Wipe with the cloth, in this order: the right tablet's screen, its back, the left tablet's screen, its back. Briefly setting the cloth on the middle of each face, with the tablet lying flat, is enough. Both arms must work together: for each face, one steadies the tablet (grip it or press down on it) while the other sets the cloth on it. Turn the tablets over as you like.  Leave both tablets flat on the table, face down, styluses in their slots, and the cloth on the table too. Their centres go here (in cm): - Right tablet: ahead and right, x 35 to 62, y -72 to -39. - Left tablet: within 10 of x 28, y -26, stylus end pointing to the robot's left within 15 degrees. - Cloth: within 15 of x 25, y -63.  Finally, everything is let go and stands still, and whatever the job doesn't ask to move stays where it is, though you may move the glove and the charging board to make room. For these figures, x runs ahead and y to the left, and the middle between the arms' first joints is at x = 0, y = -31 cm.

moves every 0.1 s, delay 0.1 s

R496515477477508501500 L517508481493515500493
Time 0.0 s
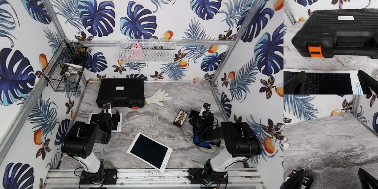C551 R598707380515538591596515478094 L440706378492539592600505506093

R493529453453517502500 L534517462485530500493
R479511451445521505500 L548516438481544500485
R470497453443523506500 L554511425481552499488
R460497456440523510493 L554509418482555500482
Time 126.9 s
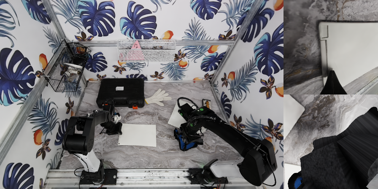C551 R557696323496600498533499406052 L461722343545589496589455495000

R413490525510457511490 L497511493497501501500
R414489524510456511490 L497510493497501501500
R414489523510455511490 L497510492497501501500
R413489522510455511490 L497510492497501501500
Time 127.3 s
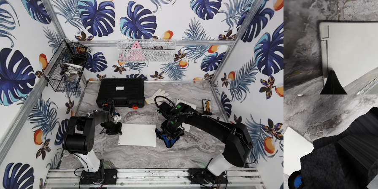C551 R533697330492600499570505429052 L461722343544589496589455494000

R412489521510455510490 L498510492497501501500
R414492521511458511490 L498510492496501501500
R417495521511462511490 L498510491496500501500
R430509518510469511490 L497510491496500501500
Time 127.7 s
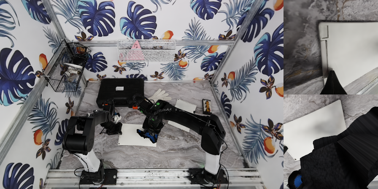C551 R507698336485599500593514465052 L461722343544589496589455494000

R438520517510476511490 L497510492496500501500
R456529511508484509490 L498510491496500501500
R465531510507490509490 L498510491496500501500
R475529508505494509490 L498510491496500501500
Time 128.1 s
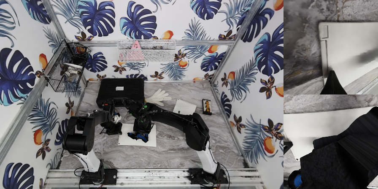C551 R494708339482598501597517486052 L461722343544589496589455494000

R483531505504496507490 L497510492496500501500
R493530500501497501490 L498510491496500501500
R502532497499498496490 L498510491496500501500
R508537495498498493490 L498510491496500501500
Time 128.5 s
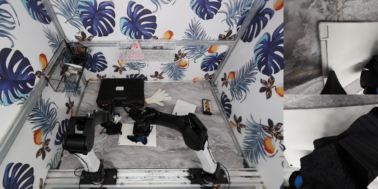C551 R493715339481598500597519488052 L461722343544589496589455494000

R514544492496498489490 L498510491496500501500
R518548491495498488490 L498510491496500501500
R521551489495498486490 L498510491496500501500
R520550489495498486490 L497510492496500501500
